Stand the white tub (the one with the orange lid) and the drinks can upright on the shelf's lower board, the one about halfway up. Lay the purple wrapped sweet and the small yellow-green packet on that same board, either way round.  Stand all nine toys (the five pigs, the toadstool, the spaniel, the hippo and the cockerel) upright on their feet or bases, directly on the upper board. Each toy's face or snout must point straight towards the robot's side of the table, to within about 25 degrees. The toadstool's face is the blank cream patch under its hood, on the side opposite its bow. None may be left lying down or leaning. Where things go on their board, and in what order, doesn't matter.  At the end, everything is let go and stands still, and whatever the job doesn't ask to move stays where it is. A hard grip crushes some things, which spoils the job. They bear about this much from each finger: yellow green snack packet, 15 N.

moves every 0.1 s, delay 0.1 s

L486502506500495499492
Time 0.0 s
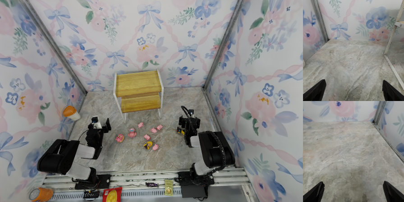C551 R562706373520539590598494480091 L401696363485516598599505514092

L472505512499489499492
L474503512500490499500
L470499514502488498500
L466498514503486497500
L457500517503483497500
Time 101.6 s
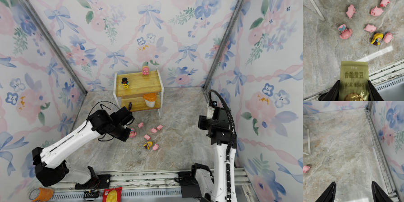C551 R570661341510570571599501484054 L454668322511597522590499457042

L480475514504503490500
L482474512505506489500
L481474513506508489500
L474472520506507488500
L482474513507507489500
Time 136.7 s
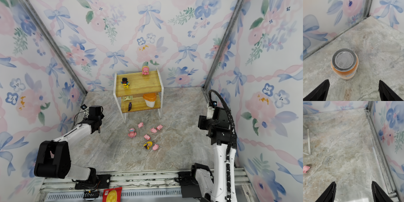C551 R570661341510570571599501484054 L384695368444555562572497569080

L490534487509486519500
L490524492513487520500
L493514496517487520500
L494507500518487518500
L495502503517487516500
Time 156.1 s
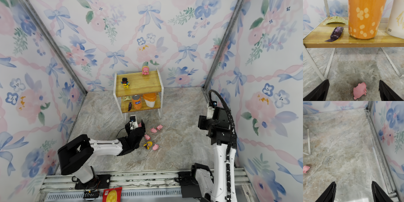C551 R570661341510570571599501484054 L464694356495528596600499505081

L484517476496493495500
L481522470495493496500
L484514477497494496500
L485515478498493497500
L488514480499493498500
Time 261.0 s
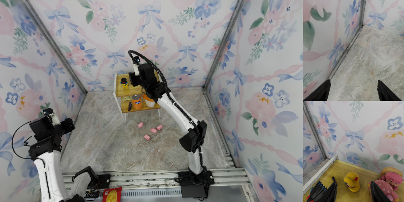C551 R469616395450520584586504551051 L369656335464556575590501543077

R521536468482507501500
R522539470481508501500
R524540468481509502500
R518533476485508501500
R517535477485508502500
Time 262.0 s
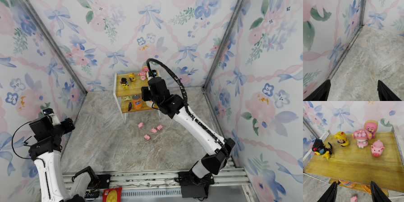C551 R487627372460540583591523533051 L369656335464556575590501543077

R515558476481510499500
R512550481484508498500
R511548483484509498500
R511551482484509498500
R513559479481510498500
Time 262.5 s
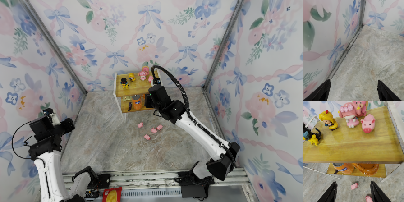C551 R492639365466551579593529522051 L369656335464556575590501543077

R511550482484509497500
R511549483484509497500
R511552482484510496500
R513560478482511495500
R512551482485509495500
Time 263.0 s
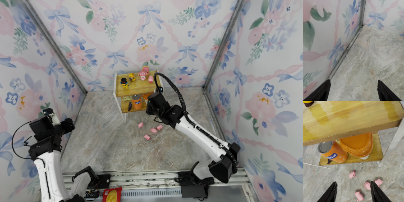C551 R495652360472563573594532509051 L369656335464556575590501543077

R512551482485510494500
R512552483484511494500
R512558481482512493500
R512564481480513491500
R511570482478513490500
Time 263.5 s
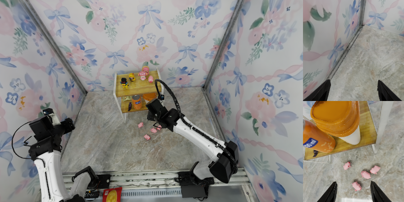C551 R497665355479573565595531495051 L369656335464556575590501543077

R510568483479512489500
R509568483479513488500
R508567483479513488500
R508562484480512488500
R506561486480512489500
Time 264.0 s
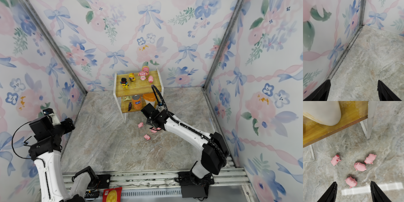C551 R497684352493585552595522477051 L369656335464556575590501543077

R504556487481511490500
R502551489482510491500
R503540490485509492500
R503534491487508493500
R504530491489507494500
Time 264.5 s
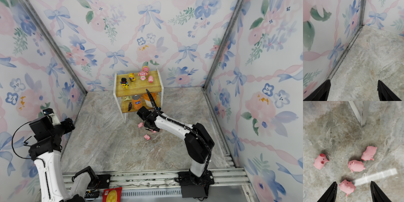C551 R495700352503592538593512465051 L369656335464556575590501543077

R505529491489506494500
R506529491490505493500
R506526492490505493500
R507525492491504493500
R508524491491504493500
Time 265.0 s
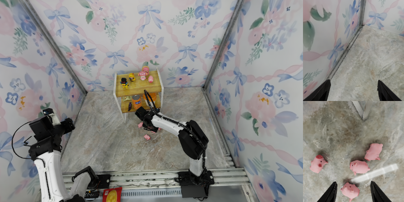C551 R493705353504594533591510460051 L369656335464556575590501543077

R509525490491504493500
R508524491491504493500
R509521491492504493500
R510519490492503493500
R511517489493502493500
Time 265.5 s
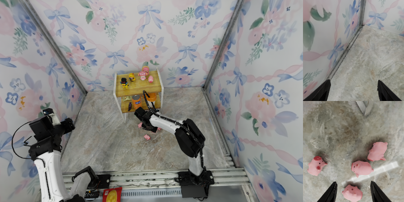C551 R491708353505595531590509458051 L369656335464556575590501543077

R512517489493502493500
R512517489493502493500
R512517489493502493500
R511515490493502493500
R509511491495501494500
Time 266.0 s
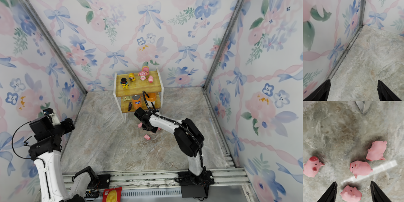C551 R492710352507596528590506457051 L369656335464556575590501543077

R506505494497501497500
R503500498
R502499500
hold
hold
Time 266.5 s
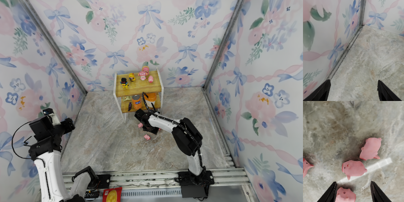C551 R494712350511596525590501456051 L369656335464556575590501543077

hold
R501506503501502500518
R502512504501504500518
R502513505501504500510
R502518505
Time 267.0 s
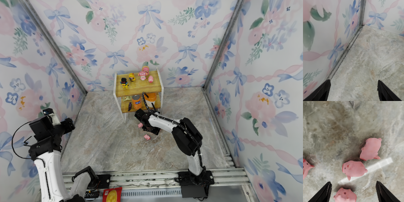C551 R494713351511596525589502454068 L369656335464556575590501543077

R503519504
R502518504
R502516504
R501512504
R502513504
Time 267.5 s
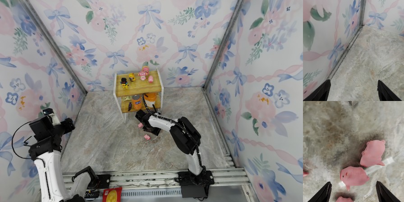C551 R495717352512596524588502452069 L369656335464556575590501543077

R502514504
R503515503
R503514502
R502511502
R501508502
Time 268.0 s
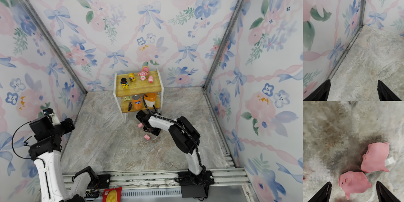C551 R495720353511596525587502452069 L369656335464556575590501543077

R501507502
R502507501
R502507501
R502506500
R502504501
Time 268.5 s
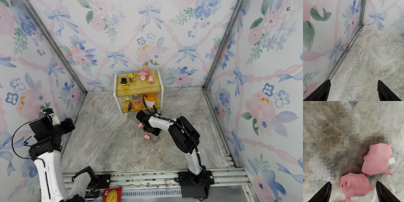C551 R495721353511596525587502451069 L369656335464556575590501543077

hold
hold
hold
hold
hold
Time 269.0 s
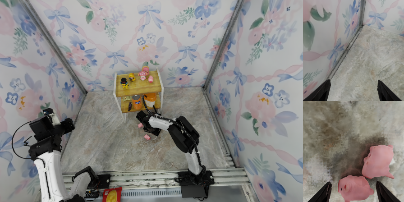C551 R495722353512596525588502452069 L369656335464556575590501543077

R500500499499500500495
R500500499499500500495
R500500499499500500494
R500499499499500500494
R500499499500500500494
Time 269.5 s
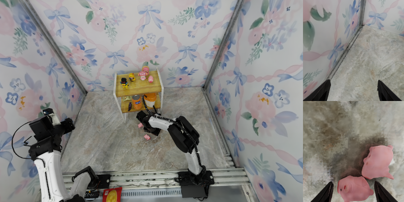C551 R496722353512596525588502452062 L369656335464556575590501543077

R500499499500500500494
R500499499500500500494
R500499499500500500494
R500499499500500500494
R500499499500500500494
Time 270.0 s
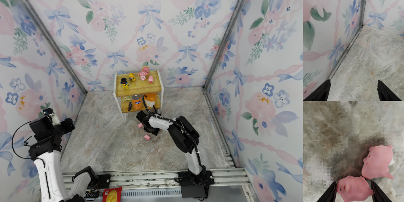C551 R496722353512596525588501452050 L369656335464556575590501543077

R500499500500500500494
R500499500500500500494
R499499500500500500494
R499499500500500500494
R499499501500500500495
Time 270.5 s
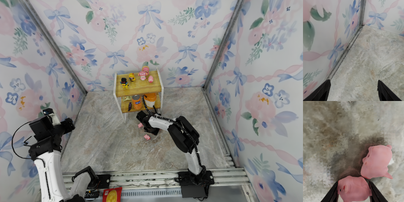C551 R496722353512596525588501452044 L369656335464556575590501543077

R499499501500500500495
R499499501500500501507
R498499501
R499499501
R498499501
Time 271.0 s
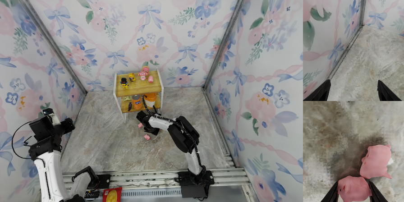C551 R496722353512596524588501452044 L369656335464556575590501543077

R498499501
R498499501
R498499501
R498499501
R498499501
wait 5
R499489500
R499477500
R494468494501497500500
R490464487501493500500
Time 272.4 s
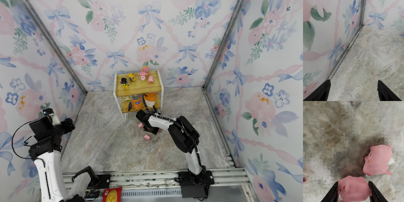C551 R495719354511596525588502452044 L369656335464556575590501543077

R482467478502488500500
R472471471502483501500
R477480476502486500500
R475489483501486499500
R470494489501487498500
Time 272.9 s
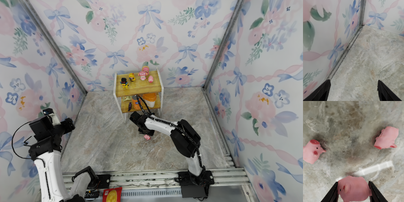C551 R486711346506596527594503466044 L369656335464556575590501543077

R466497491501486498500
R461507490499484496500
R465515490498483495500
R471514494498485495500
R477517495498487497500
